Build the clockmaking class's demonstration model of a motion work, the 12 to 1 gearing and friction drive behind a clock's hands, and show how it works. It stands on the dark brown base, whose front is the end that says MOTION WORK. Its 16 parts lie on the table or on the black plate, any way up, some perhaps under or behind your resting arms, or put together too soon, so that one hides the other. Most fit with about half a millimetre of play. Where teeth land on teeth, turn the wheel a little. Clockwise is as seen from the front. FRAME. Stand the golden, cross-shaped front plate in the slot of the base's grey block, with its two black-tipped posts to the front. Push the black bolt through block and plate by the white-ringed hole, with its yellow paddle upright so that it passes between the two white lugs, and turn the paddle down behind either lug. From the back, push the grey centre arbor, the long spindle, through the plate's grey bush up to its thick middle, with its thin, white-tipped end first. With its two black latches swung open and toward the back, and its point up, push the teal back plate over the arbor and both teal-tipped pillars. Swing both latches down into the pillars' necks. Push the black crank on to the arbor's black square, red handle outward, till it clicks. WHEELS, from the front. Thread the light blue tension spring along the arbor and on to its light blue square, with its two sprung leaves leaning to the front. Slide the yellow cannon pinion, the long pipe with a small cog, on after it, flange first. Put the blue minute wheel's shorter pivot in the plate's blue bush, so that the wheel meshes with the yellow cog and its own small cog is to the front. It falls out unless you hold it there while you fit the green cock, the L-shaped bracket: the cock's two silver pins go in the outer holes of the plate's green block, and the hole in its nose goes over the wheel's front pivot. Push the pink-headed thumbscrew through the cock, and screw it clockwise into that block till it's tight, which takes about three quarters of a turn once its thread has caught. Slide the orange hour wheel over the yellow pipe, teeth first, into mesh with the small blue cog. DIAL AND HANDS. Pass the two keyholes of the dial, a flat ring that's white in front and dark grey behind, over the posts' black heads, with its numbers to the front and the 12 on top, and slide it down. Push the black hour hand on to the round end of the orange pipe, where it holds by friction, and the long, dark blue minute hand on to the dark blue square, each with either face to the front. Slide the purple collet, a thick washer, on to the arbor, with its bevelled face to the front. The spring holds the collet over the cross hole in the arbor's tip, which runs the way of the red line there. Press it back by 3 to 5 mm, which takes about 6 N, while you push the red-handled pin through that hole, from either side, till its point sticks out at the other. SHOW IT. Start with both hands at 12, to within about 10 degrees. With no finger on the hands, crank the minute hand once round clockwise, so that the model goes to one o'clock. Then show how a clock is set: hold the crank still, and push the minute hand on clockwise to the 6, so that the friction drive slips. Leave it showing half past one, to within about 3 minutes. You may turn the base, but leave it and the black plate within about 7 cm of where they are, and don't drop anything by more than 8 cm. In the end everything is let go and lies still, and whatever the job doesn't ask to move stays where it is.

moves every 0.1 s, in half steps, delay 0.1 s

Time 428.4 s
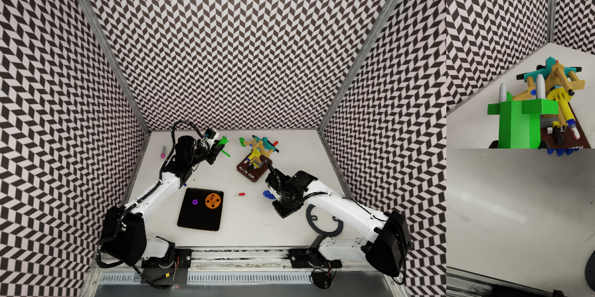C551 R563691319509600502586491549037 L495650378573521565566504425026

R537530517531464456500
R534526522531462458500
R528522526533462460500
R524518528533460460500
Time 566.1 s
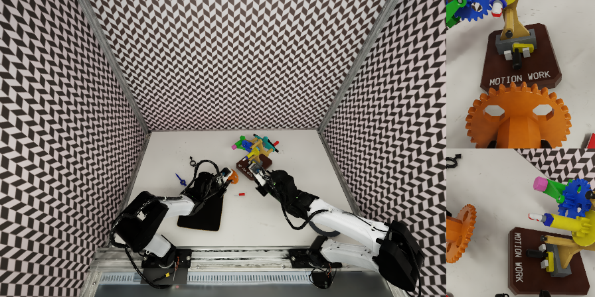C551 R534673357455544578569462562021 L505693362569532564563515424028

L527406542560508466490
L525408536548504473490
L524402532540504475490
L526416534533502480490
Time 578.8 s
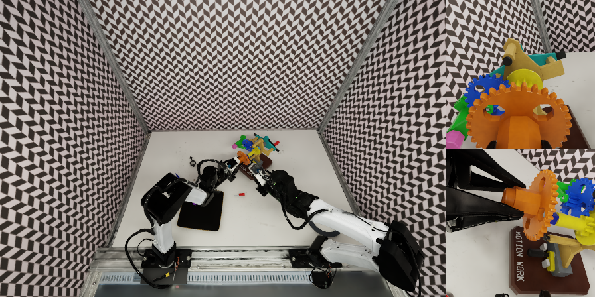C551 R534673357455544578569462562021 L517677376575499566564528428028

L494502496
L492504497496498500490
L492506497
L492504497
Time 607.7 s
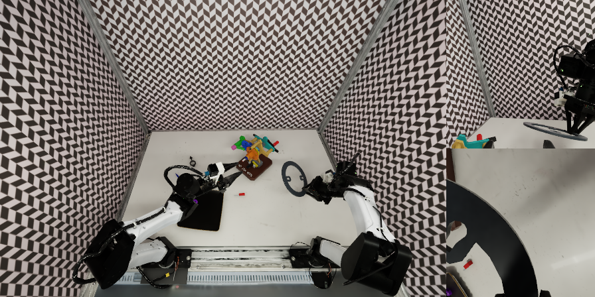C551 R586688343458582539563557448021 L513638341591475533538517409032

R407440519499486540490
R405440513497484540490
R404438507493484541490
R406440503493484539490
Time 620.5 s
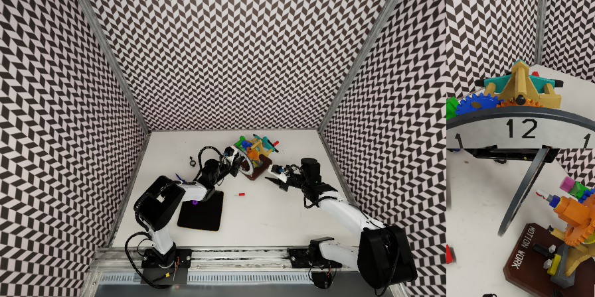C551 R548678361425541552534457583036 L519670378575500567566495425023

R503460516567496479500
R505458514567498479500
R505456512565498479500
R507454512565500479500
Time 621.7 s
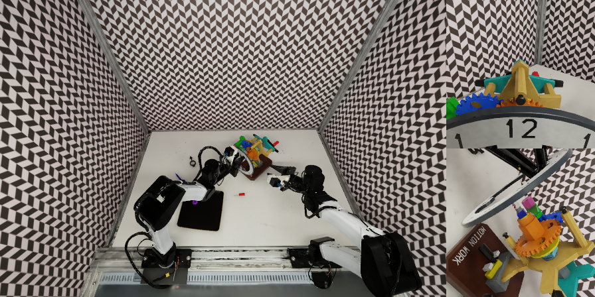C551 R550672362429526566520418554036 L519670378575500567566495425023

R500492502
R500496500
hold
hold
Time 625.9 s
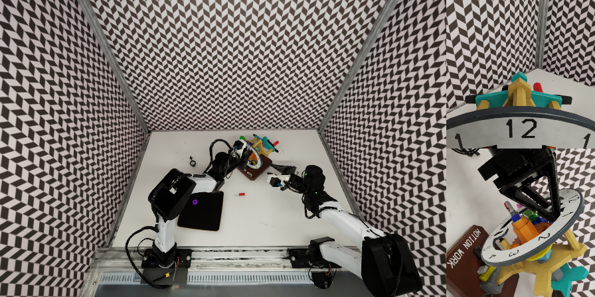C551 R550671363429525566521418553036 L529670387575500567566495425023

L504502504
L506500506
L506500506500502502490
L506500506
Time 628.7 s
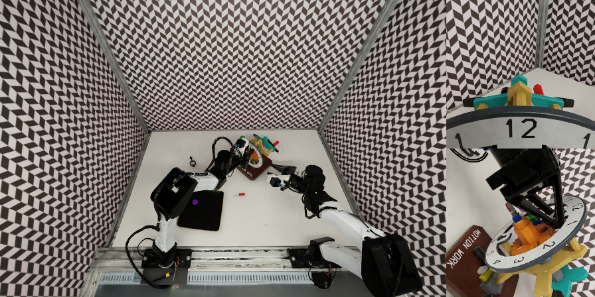C551 R550671363429525566521418553036 L531670388575502566566495425023

hold
L500496498
L500496500
L500496500
L500496500
L500496500
L498498500
L498502498502500498490
L500506498
L498510498
L498514498
L498520498
L498528498
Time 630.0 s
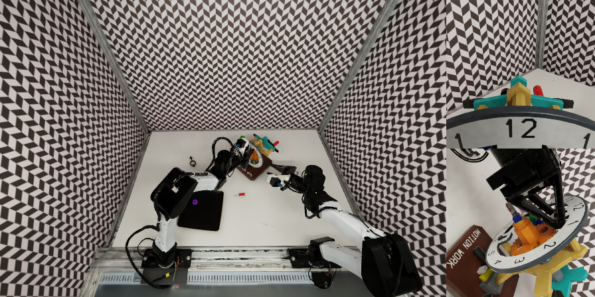C551 R550671363429525566521418553036 L532670388575501566566496425023

L498534498
L498534498
L498534500
L500534500
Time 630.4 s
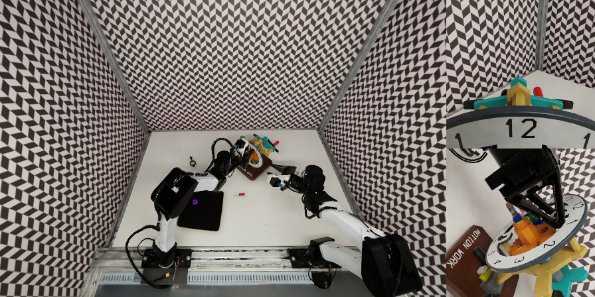C551 R550671363429525566521418553036 L531670388575499566566496425023

L500534500
L500534500
L500534500
L500534500
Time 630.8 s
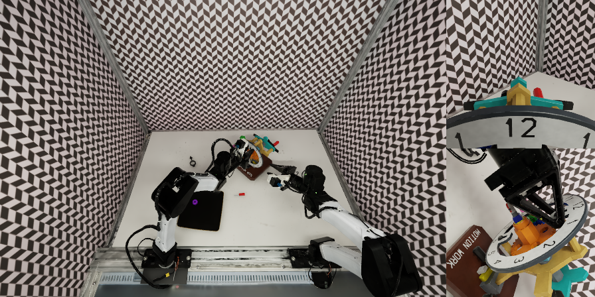C551 R550671363429525566521418553036 L531670388575498566566496425023

L500532500494500504490
L500532498492500507490
L500532498490502507490
L500530500490502507490
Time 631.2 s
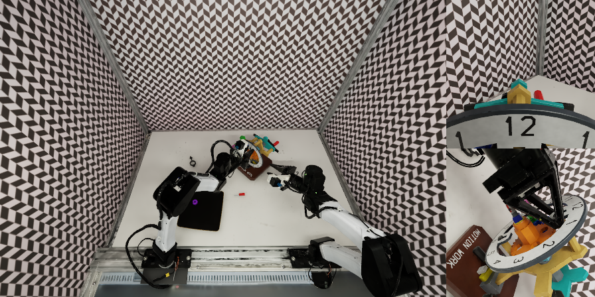C551 R550671363429525566521418553036 L531670388575495566566497425023

L500530500490500507490
L500530500490500507490
L498530500490500507490
L500530500490500507490
L500528500490500507490
L500526500490500507490
L498526500492500507490
L500526500492500507490
L500524500492500507490
L500524500492500507490
L500526500492500507490
L500526500492500505490
L500524500492500505490
L500524500492500507490
L500524498492500507490
L500524498492500507490
L500520500492500505490
L500516500494500504490
L500512500
L502506500496500502490
L500502500
L500498500498500500490
L502498500
L504496500
L502490502500500500490
L502486502502500498490
L502492504500498500490
L502498504
L504498500498500500490
L508498497
L506492498500502500490
L506484498502502498490
L506488500
L504492502500500500490
L502496500
L500498500498500500490
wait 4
L500500500
L500504500
L500510500
L500514500
L500520498
L500526498
L500526498
L500526500
L500526500
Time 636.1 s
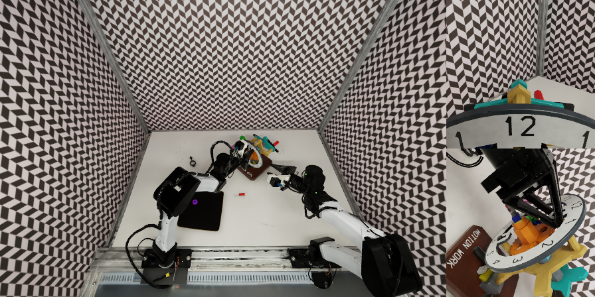C551 R550671363429525566521418553036 L531670388575494566566497425023

L502524500
L502524500
L502524502
L502524502
L502524500
L502524502
L502524502
L502524500
L502524502
L502524502
L502524502
L502522502
L502518502496498504490
L502514502
L502510502
L504504502
L504498502
L504496502498500502490
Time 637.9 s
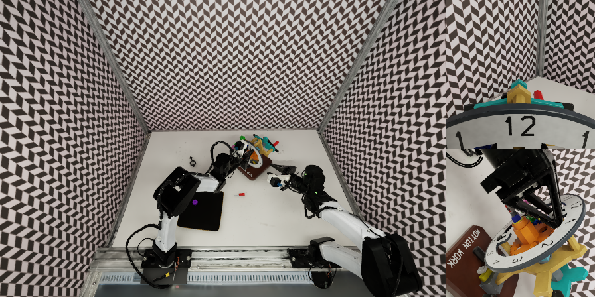C551 R550671363429525566521418553036 L531670388575495566566497425023

L506494502
L504490502502500500490
L504484504504498498490
L504490504502498500490
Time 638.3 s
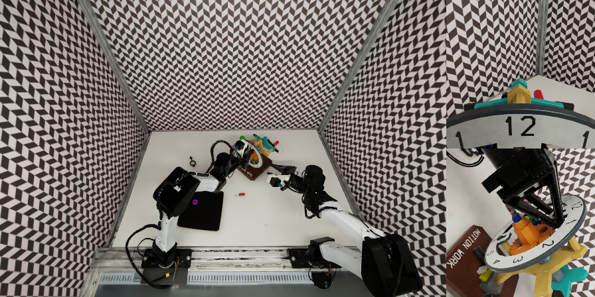C551 R550671363429525566521418553036 L531670388575495566566497425023

L504498504
L506498500500500500490
L510498497
L508490497502500500490
L508484497504500498490
L506488500
L506492500502500500490
L504494500
L502498500500500500490
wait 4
L504498500
L502498500
L502498500
hold
hold
L504498498
L502498500
L502498500
hold
L502500498
L502502498
L502506498
L502510498
L502514498
L502520498
L502520498
L502518498
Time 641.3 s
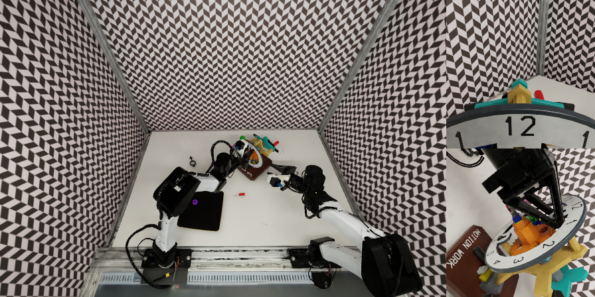C551 R550671363429525566521418553036 L531670388574495567567497425023

L502518498
L502518498
L502520498
L502518498
L502518498
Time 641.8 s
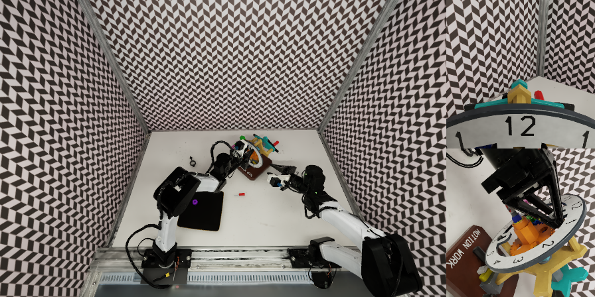C551 R550671363429525566521418553036 L531670388574494567567497425023

L502518498
L502518498
L502518500
L502518500
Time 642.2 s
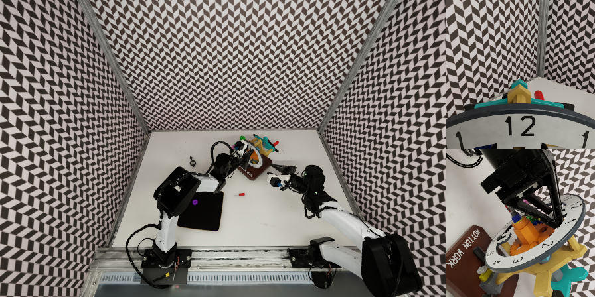C551 R550671363429525566521418553036 L531670388574494567567497425023

L502518500
L502518500
L504514500
L502510500496500504490
L502504500
L504498502498500502490
L504496502
L504494502
L504490502500500502490
L504484504502500500490
L504490504500500502490
L502498504
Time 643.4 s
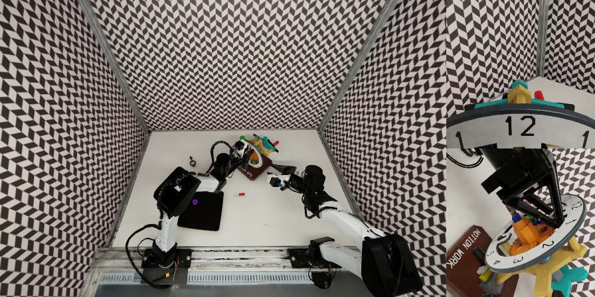C551 R550671363429525566521418553036 L531670388574494567567497426023

L506498500
L510498497498502502490
L508490497500502500490
L508484499502502500490
L506488500
L506492500500500500490
L504494500
L502498500498500502490
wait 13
L502498500498500502508
L502500500496500504500
hold
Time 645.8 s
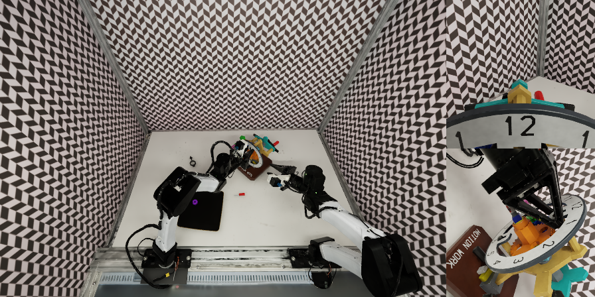C551 R550671363429525566521418553036 L531670388574495567567497426023

L502498500496500504500
L502498500496502504500
L502498500496502504500
L502498500496502504500
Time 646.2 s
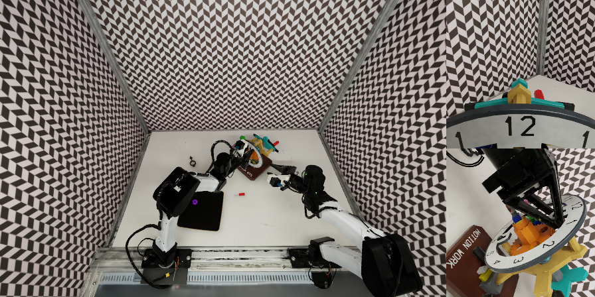C551 R550671363429525566521418553036 L531670388574496567567496426024

L502496502
L502496502496500502500
L500496502
L500496502
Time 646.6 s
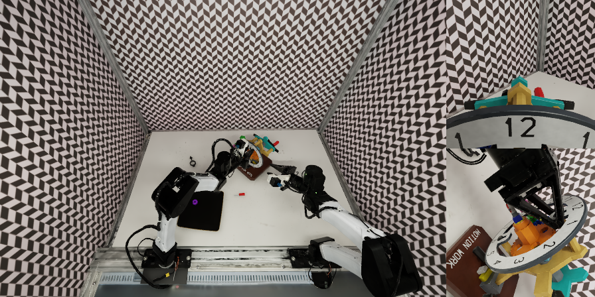C551 R550671363429525566521418553036 L531670388574499567567496426024

L500494502
L500492502
L500492502
L500492502
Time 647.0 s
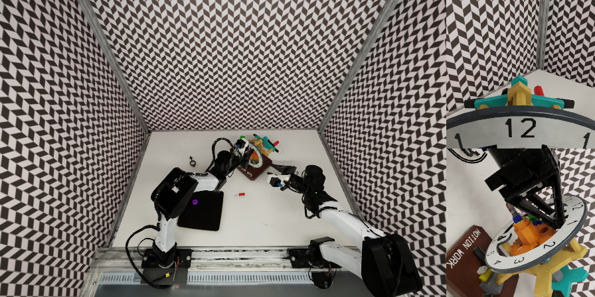C551 R550671363429525566521418553036 L531670388574500567567496426024

L500492502
L500492502
L500492502
L500492502
L500492502
L500492502
L500492502
L500492502
L500492502
L500492502
L500494502
L500496500500500500500
L500498500
L500498498
L500502498
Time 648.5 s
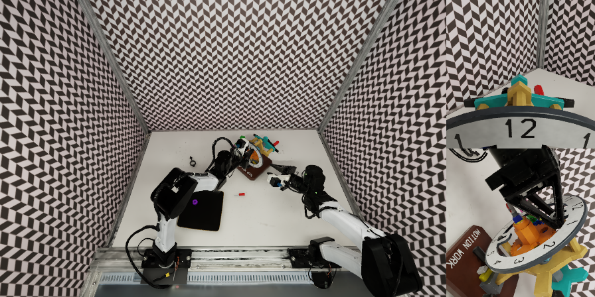C551 R550671363429525566521418553037 L531670388574501567567496426024

L500504498
L500506498
L500508498500500500500
L500512498
L500514498498500500500
L500516498
L500518498
L500520498496500502500
L500524498
L500526498
L500528498
L502530498494500504500
L500532498494500504500
L500532498494500504500
L500532498494500504500
L500532498494500504500
L500532498494500504500
L502532498494500504500
L500532498494500504500
L500532498494500504500
L500532498494500504500
L500532498494500504500
L500532498494500504500
L500532498494500504500
L500532498494500504500
L500532498494500504500
L502526498496502502500
L502522498
L502516498498502500500
L500512498
L500508498500500500500
L500502500
L500498500502500498500
L500494500
L502494500
L502494500
L504496502
L504496502
L506496502
L506496502
L506496502
L506496502
L506496502
L506496502
L506496502
L506496502
L506496502
L506496502
L506496502
L506496502
L506496502
L506496502
L506496502
L506502502
L506508502500502500500
L504516502
L504520502498500502500
L504522502
L502528502496500502500
L502534500494500504500
L504534500494500504500
L502534500494500504500
L502534500494500504500
L502534500494500504500
L502534498494500504500
L502534498494500504500
L502534498494500504500
L502534498494500504500
L502534498494500504500
L502534498494500504500
L500534498494500504500
L500534496494500504500
L500536496494500504500
L500536496494500504500
L500534496494500504500
L500536496494500504500
L500536496494500504500
L498536496494500504500
L498536496494500504500
L498536494494500504500
L498536494494500504500
L498536494494500504500
L498536494494500504500
L498536494494500504500
L498536494494500504500
L498536496494500504500
L498536496494500504500
L498536496494500504500
L498536494494500504500
L498536496494500504500
L498536496494500504500
L498536494494500504500
L498536494494500504500
L498536494494500504500
L500530496496502502500
L500522496
L500516498498502500500
L500510500500500500500
L502504500502500498500
L502498502
L502496502
L502496502
L502494502
L504494502
L504492502
L504490502
L504490502
L504488502
L504486504
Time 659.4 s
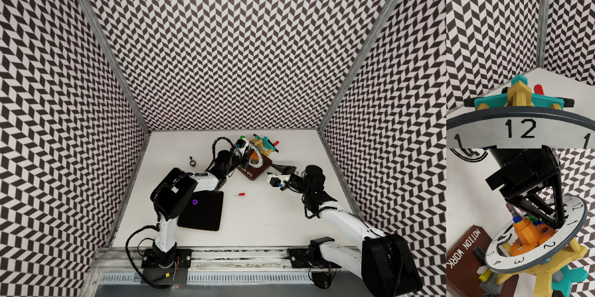C551 R550671363429525566521418553037 L531670388574502567567496426024

L504486504
L506484504
L504486504504500496500
L504486504506500496500
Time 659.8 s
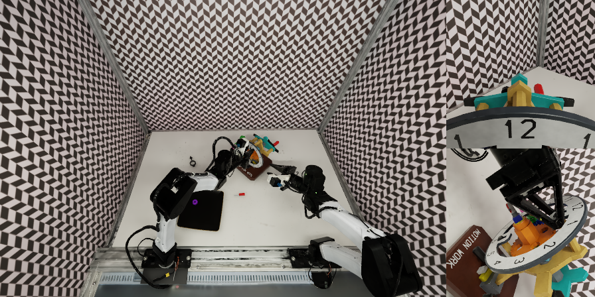C551 R550671363429525566521418553037 L531670388574502567567496426024

L504486504506502496500
L504484504506502496500
L504484504506500496500
L504486504506500496500
L504486504506500496500
L504484504506500496500
L504484504506500496500
L504486504506500496500
L504484504506500496500
L504484504506502496500
L504488502506502494500
L504490502506500494500
L502494502508500493500
L502496502507500491500
L500500500509500491500
L500504500507500491500
L500510500506500496500
L500514500502500498500
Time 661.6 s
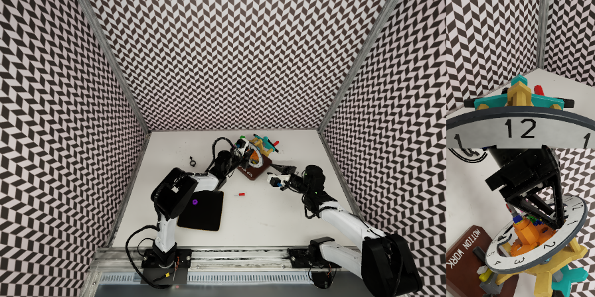C551 R550671363429525566521418553037 L531670388574501567567496426024

L500520498498500502500
L498524498496500504500
L498530498494500506500
L498536498493500509500
L498536498493500509500
L498536496493502509500
L498536496493502509500
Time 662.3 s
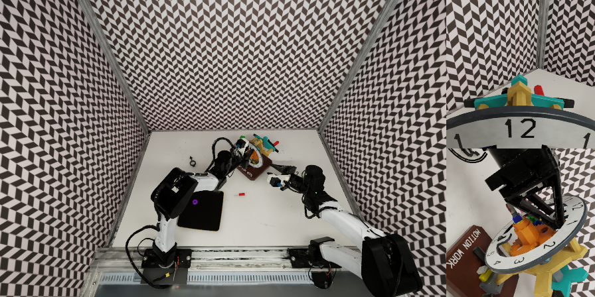C551 R550671363429525566521418553037 L531670388574501567567496426024

L496536496493500509500
L496536496493500509500
L496536496492500507500
L496536496492500507500
L494536496492500507500
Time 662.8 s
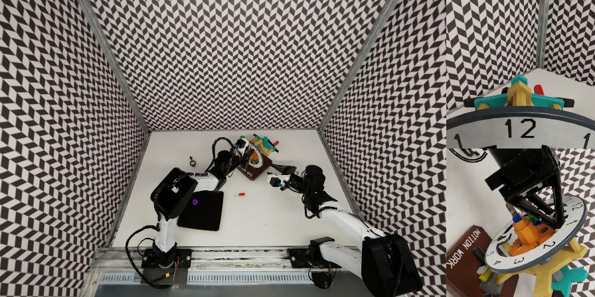C551 R550671363429525566521418553037 L531670388574501567567496426024

L494536494492500507500
L494536494492500507500
L494536494492500507500
L494536494492500507500
L494536494492500507500
L491536493492500507500
L491536493492500507500
L494536494492500507500
L494536494492500507500
L494534496492500507500
L494536496492500507500
L494536496492500507500
L494536496492500507500
L494536496494500506500
L494534496494500506500
L494536496492500507500
L494536496492500507500
L494536496492500507500
L494536496492500507500
L496526496496500504500
L496516496498500502500
L496508496500500500500
L498498498502500498500
L498490498504500496500
L498480498506500494500
L500480500506500494500
L502482502506500494500
L504480504506500494500
L506480506506500494500
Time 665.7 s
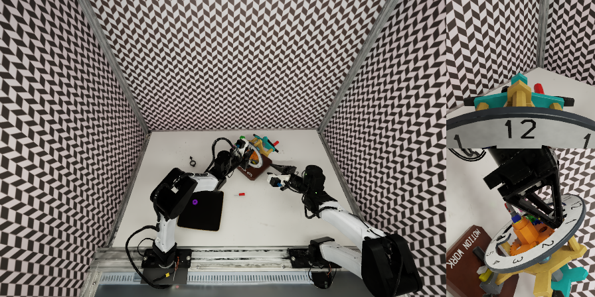C551 R550671363429525566521418553037 L531670388574502567567496426024

L509480507506500494500
L509480507508502493500
L508482505508502493500
L508480505508500493500
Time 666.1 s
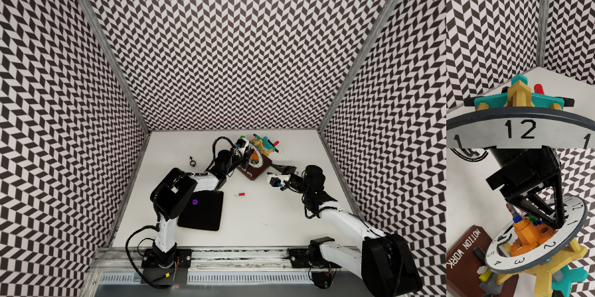C551 R550671363429525566521418553037 L531670388574502567567496426024

L508480505508500493500
L506474504509502489500
L506472504509502489500
L506474504509502491500
L506474504509502491500
L506474504509502491500
L506474504509502491500
L506474504509502491500
L506474504509502491500
L506474504509502491500
L506474504509502491500
L506480502507502491500
L504484502507502491500
L504490500508502493500
L502494500506502494500
L500500498506502496500
L500504498504502496500
L500510496
L500516496
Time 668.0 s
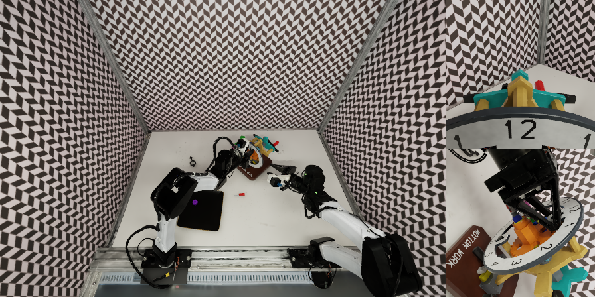C551 R550671363429525566521418553037 L532671389574504567567496426024

L498520496502502498500
L498526496
L498520496500500500500
L498526496
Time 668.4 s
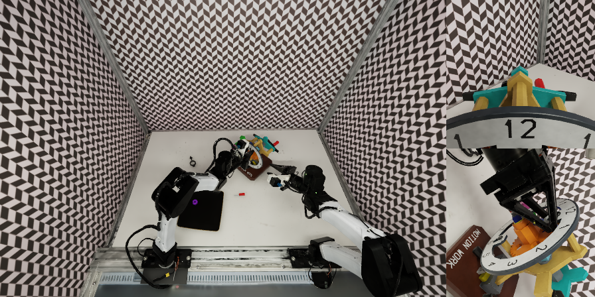C551 R550671363429525566521418553037 L532672389574503567567496426024

L496524496
L498524496
L498526496
L498524496
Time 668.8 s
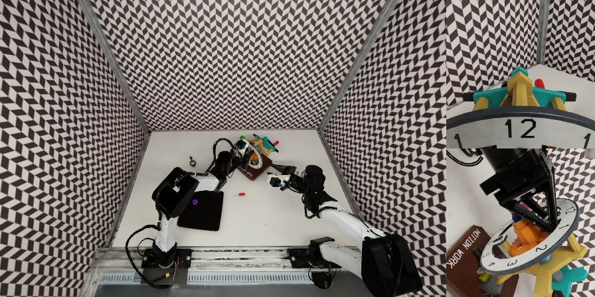C551 R550671363429525566521418553037 L532672389574503567567496426024

L498524496
L496524496
L496524496
L496524496
L498524496
L498524496
L498524496
L498524496
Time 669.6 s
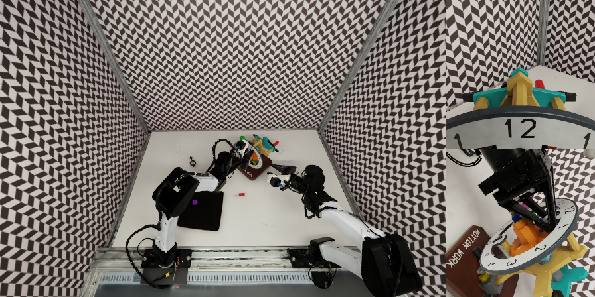C551 R550671363429525566521418553037 L531673388574502567567496426024

L498524498
L498524498
L498514498498500502490
L500504498500500500490
L500504498
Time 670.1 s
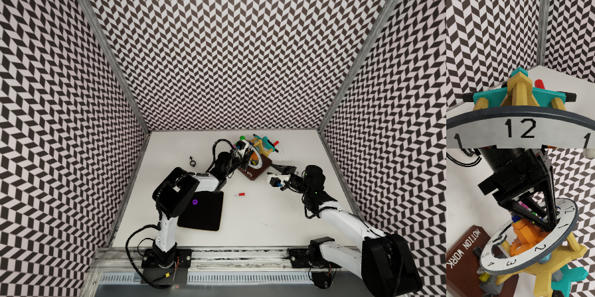C551 R550671363429525566521418553037 L531673388574502567567496426023

L500504498
L500504498
L500506498
L500506498
L500504498
L500504498
L500504498
L500504498
L500504498
L500504498
L500504498
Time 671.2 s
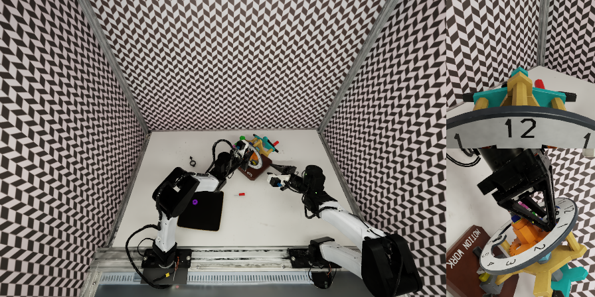C551 R550671363429525566521418553037 L531673388574501567567496426023

hold
hold
hold
L500502498500500500514
L500502498500500500513
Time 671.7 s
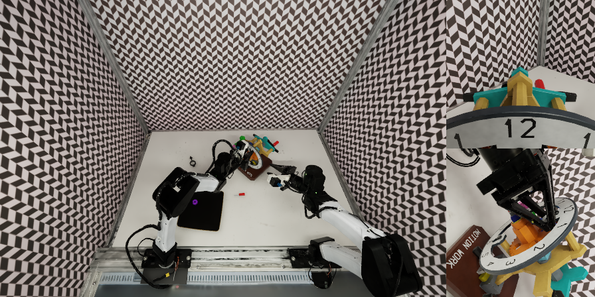C551 R550671363429525566521418553037 L531674388574503567567496426026

L500496500502500498509
L501426508519498485500
L505380512530500476500
L505378514530500474500
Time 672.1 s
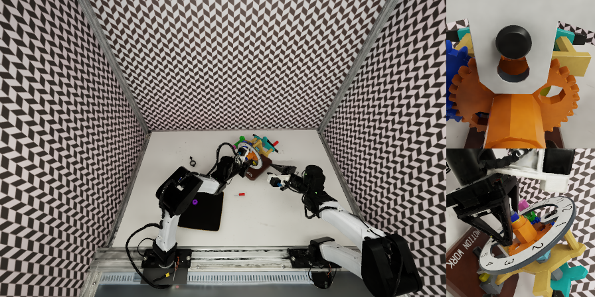C551 R550671363429525566521418553037 L530689386573520565567493426035

L505380512530500476500
L503394510529500478500
L500422506523500482500
L500454504515500487500
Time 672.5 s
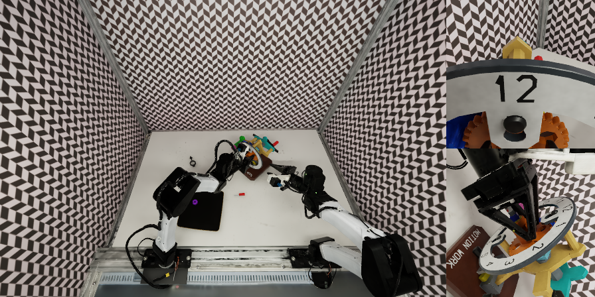C551 R550671363429525566521418553037 L531676387574507566567495426035

L500480502508500493500
L500494500
hold
L500506500
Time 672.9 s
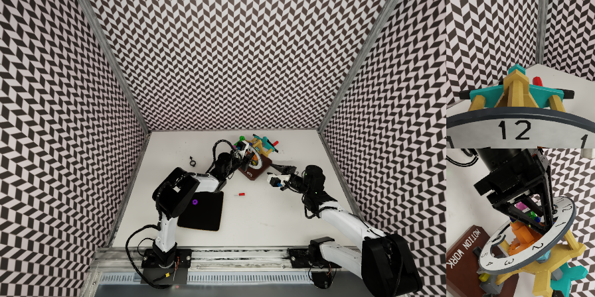C551 R550671363429525566521418553037 L532673388575502567567496425035

L500508500
L500510500
L500510500
L500510500
L500510500
L500510500
L500510500
L483504489500500500500
L470500478
L470498476
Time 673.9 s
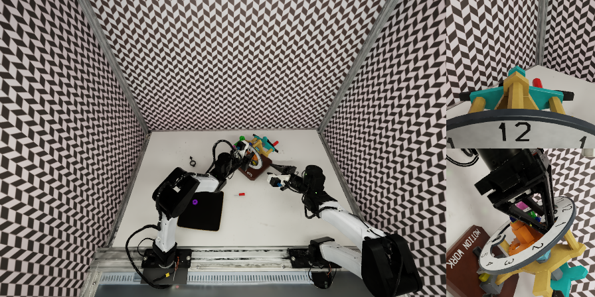C551 R550671363429525566521418553037 L531675386575503566566496425035

L466484478502498498500
L465474486502496498500
L461478487
L463484491498496500500
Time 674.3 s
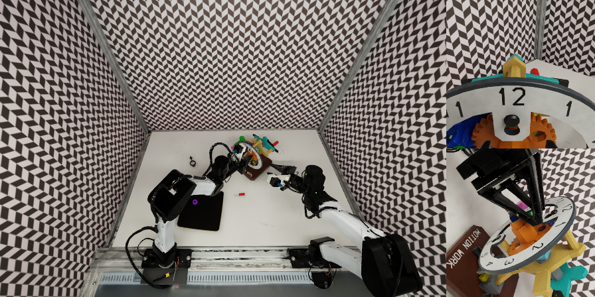C551 R550671363429525566521418553037 L527673383574503567567496426035

L467494490496496502500
L471502490494498502500
L473508490492498505500
L471510490490498505500
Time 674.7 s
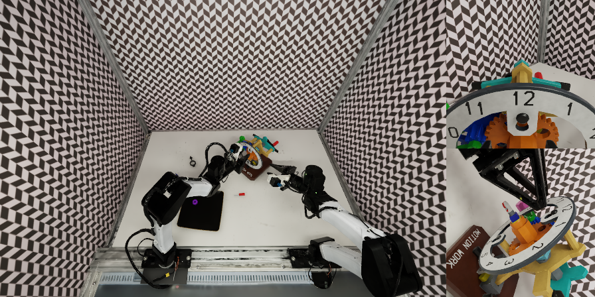C551 R550671363429525566521418553037 L524671382574503568568495426035

L475508492492498505500
L481508493494498502500
L486508495
L488510495494498502500
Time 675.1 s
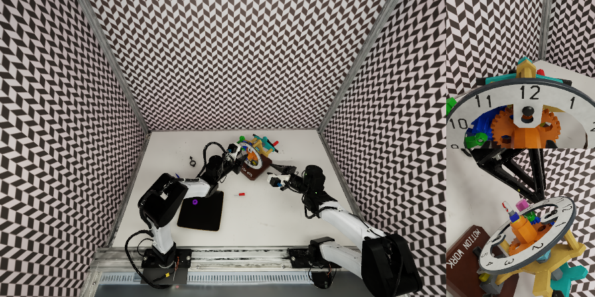C551 R550671363429525566521418553037 L522671382573505568568494427035

L488508495
L488508497
L490504499
L494504500
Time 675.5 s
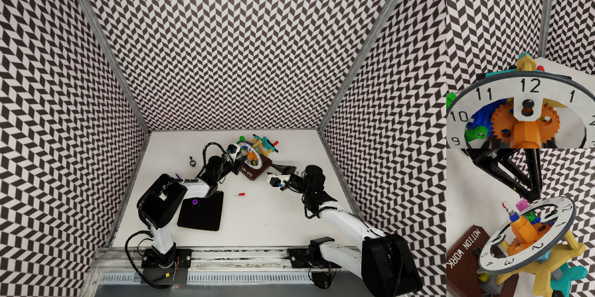C551 R550671363429525566521418553037 L521672381573506568568493427035

hold
hold
hold
hold
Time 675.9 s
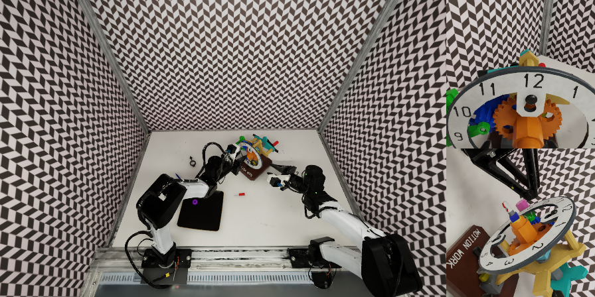C551 R550671363429525566521418553037 L520673381573507568569493428035

hold
L481490513486494505517
L460484527473486510517
L445488540461480513509
